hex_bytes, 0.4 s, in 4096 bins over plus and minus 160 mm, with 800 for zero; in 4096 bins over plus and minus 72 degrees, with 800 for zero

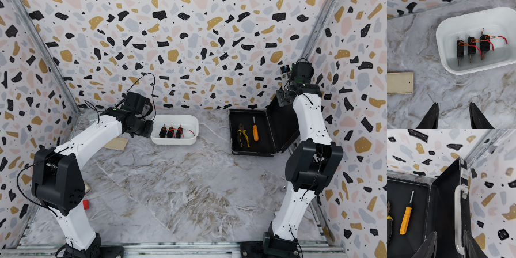R 413 567 682, 31 65 69, 92 -40 -3, 32. L -184 676 579, 11 83 54, 98 1 -22, 40. Camera 855, 2 75 66, 100 -3 0

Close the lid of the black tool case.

7E7860862800800800A8280F7FF7F17FF80A80191E
